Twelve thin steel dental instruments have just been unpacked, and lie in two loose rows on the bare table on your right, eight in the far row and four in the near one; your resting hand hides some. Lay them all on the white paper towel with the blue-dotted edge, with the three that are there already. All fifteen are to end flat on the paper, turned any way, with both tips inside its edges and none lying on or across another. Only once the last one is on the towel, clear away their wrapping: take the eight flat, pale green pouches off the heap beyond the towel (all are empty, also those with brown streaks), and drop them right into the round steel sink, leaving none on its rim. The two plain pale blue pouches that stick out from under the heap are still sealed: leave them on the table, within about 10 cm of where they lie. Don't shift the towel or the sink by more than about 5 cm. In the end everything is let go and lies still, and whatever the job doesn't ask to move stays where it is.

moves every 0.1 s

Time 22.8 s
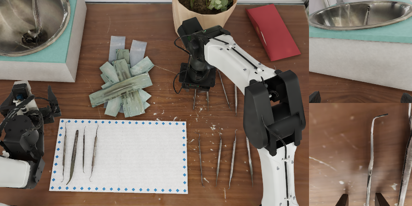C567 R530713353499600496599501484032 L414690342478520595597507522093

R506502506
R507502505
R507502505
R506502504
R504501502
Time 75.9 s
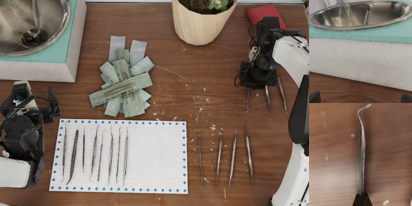C567 R574713354499600498599501483003 L414690342478520595597507521093

R495462497
R490453494
R478457485
R468460479501499500498
R458468476
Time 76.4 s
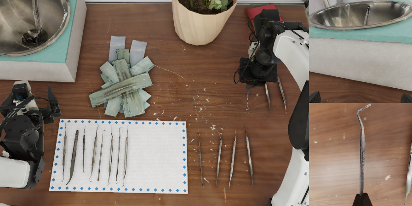C567 R569704352499600497599500485003 L414690342478520595597507521093

R456478472
R459485471501501500498
R460486474
R460485478504502501498
R459484481505502501498
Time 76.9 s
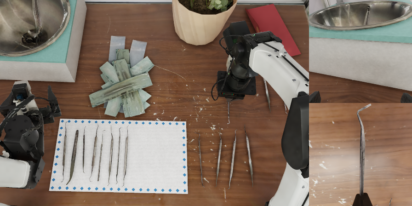C567 R552704340500600493599499489003 L414690342478520595597507521093

R459484481505502501498
R459485481505502501498
R459486480505502501498
R460486480505502502498
R460486479505502502498
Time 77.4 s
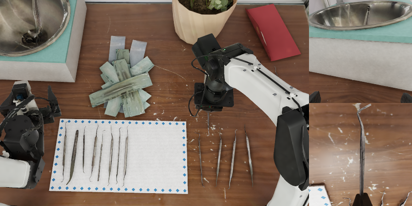C567 R537704331501600494600498492003 L414690342478520595597507521093

R460486479505503502498
R459486479505503502498
R459487479505503502498
R460487479504503502498
R460487478504503502498
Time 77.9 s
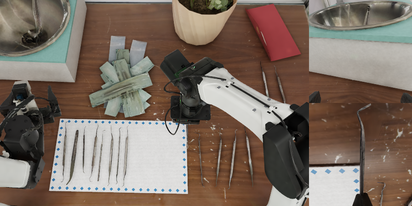C567 R521704322502600495600498494003 L414690342478520595597507521093

R460487478503503502498
R459488479503503503498
R458488480503502503498
R458491480502502502498
R458493479502502501498
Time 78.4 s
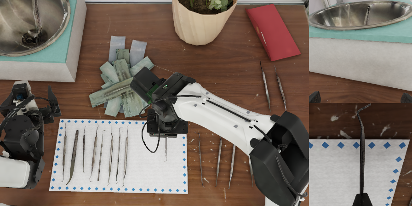C567 R505703313500600497600500497003 L414690342478520595597507521093

R459493477501503501498
R461493476
R462492476501503500498
R475492483
R479496484
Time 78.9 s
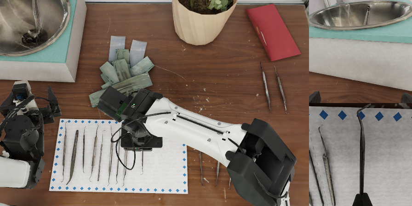C567 R490703305499600498600501498003 L414690342478520595597507521093

R482499486500503499498
R480500487
R484498489
R490500491
R495501495
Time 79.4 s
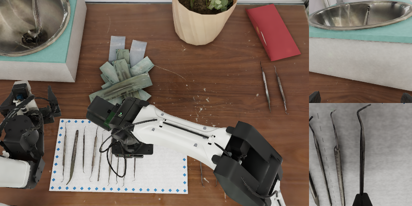C567 R485706302500600497600499497003 L414690342478520595597507521093

R495504497
R495506497
R496507495
R496507495
R496506495
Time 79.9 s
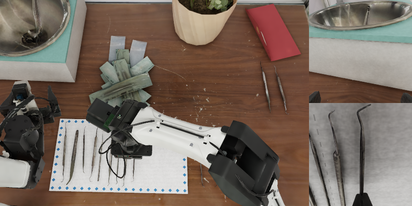C567 R484709302500600497600500496003 L414690342478520595597507521093

R496506495
R497503496
R497501496
R497498496
R497498496
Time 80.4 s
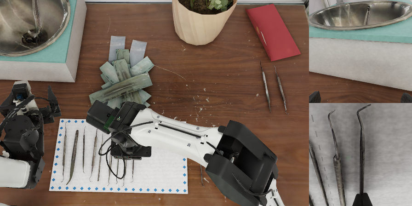C567 R484711302500600497600500496003 L414690342478520595597507521093

R498498496
R498498495
R499498496
R500498498
R501498500
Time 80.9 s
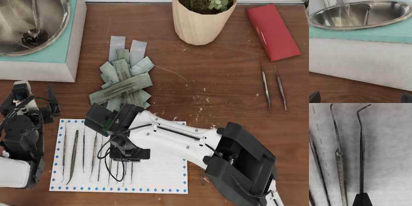C567 R483711300500600497600500496003 L414690342478520595597507521093

R501497501
R501497501
R501497501
R501497501
R501497501
R500498501
R500497501
R500498500
R500498500
R500498500
R500498500
R500498500
R500498500
R500498500
R500498500
R500498500
hold
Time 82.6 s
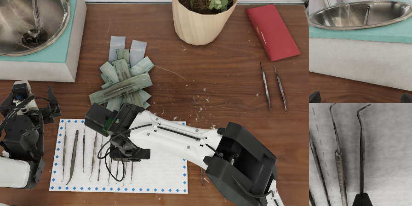C567 R483711301500600498600500495003 L414690342478520595597507521093

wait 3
R500502500
R500504500
R500504500500499500514
R499503500500499501511
R498502501501499501508
R498502501
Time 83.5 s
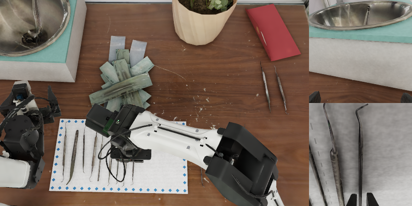C567 R484711300501600497600499495014 L414690342478520595597507521093

R497502502
R497501502
R498488502
R500474502
R510466507
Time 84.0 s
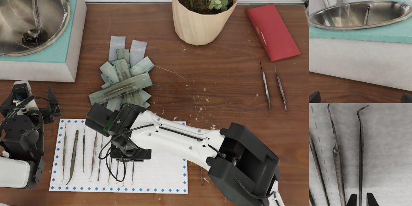C567 R484709300500600498600500496014 L414690342478520595597507521093

R518463512
R531475516
R540487521
R545498521498499497500
R546503519497498497500
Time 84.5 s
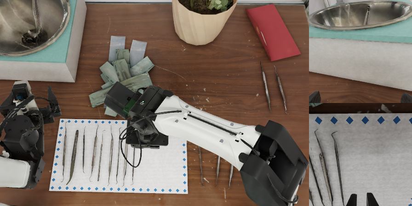C567 R495700307498600499600502495014 L414690342478520595597507521093

R543503519498497498505
R540501520499497499505
R538500521500497500505
R537501522500497501500
R537501522500497501500
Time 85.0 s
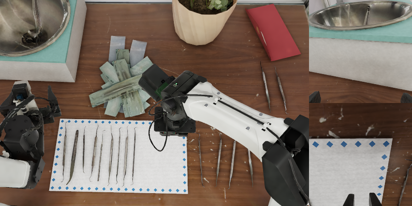C567 R513700315500600498600500495019 L414690342478520595597507521093

R537502522500496501500
R536501522500496501500
R537502522500496501500
R537501522500496501505
R537502521500496500505
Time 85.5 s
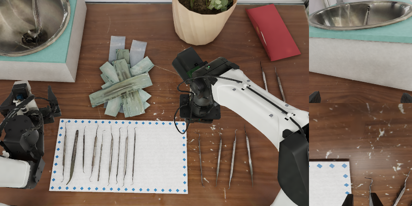C567 R529700324500600498600500496022 L414690342478520595597507521093

R537501521500496500500
R537502521500496501500
R538502522499496501500
R538502522499496501500
R537502523499496501505
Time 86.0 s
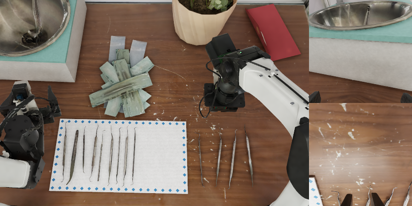C567 R545700332499600499600500496025 L414690342478520595597507521093

R536502524499496501505
R536504524498496500500
R537507521497496500500
R538508520496496500500
R538508520496496500500
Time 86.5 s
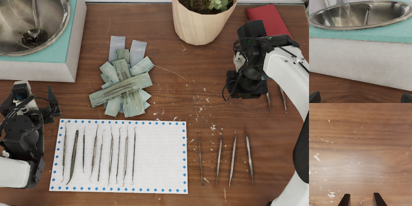C567 R561699342499600501600501497028 L414690342478520595597507521093

R538507520496496501505
R538508520496496501505
R538508519496497501500
R538509519496497501500
R537510518496497501500
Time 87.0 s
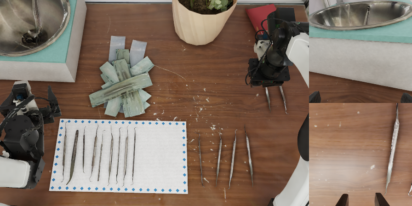C567 R577698351500600502600500498032 L414690342478520595597507521093

R536512516496496501500
R525512510495497501500
R517520506495497502500
R511526503495498502500
R509530503496498502500
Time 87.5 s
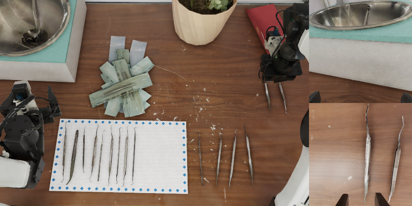C567 R585701355500600500600500501032 L414690342478520595597507521093

R508530504497499502500
R505529503
R502528501498500502500
R501527500497500502500
R501526501497501502500
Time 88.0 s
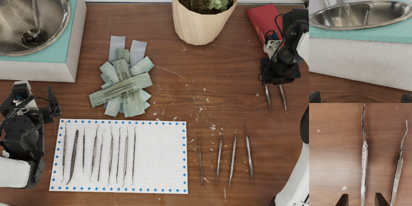C567 R587706355500600500600500502032 L414690342478520595597507521093

R501525501497501502500
R501525500497501502500
R501524499497501502500
R501521499497501502500
R501519499497501502500
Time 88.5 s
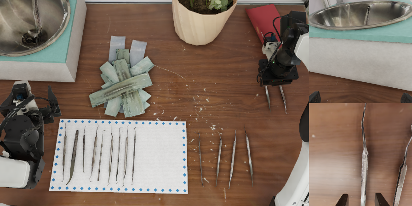C567 R587709356501600501600499502032 L414690342478520595597507521093

R501517498497501502500
R501517498497501502500
R501517497496501502500
R501516498497501502500
R501513498497501502500
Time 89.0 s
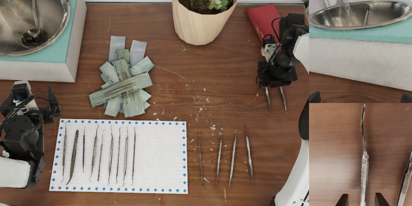C567 R587712356500600499600500502032 L414690342478520595597507521093

R501507499
R500502500
hold
R498500501
hold
